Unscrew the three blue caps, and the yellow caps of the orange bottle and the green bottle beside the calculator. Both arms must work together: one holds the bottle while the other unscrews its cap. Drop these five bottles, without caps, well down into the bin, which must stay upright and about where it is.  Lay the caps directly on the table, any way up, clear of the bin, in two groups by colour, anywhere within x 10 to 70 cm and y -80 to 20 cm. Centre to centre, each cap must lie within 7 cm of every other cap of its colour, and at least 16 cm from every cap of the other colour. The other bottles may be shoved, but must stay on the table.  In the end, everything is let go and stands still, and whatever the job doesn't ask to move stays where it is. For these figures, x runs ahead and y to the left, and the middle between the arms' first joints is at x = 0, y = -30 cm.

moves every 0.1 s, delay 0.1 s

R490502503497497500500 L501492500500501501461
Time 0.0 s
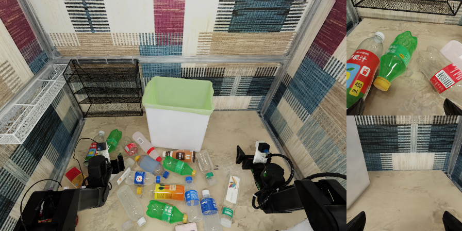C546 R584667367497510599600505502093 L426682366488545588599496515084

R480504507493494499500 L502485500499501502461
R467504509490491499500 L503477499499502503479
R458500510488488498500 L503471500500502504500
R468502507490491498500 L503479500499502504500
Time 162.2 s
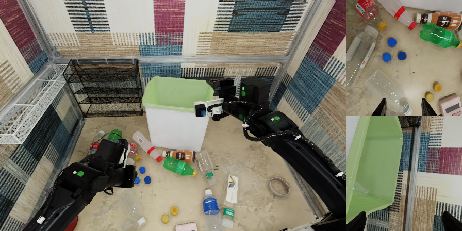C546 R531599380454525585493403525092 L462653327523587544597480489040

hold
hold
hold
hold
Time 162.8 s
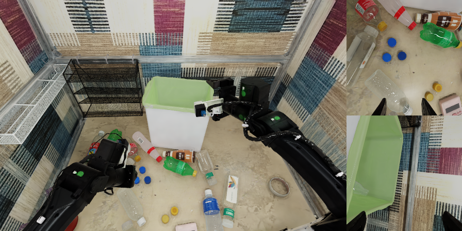C546 R531599380454525585493403525092 L462653327523587544597480489040

done
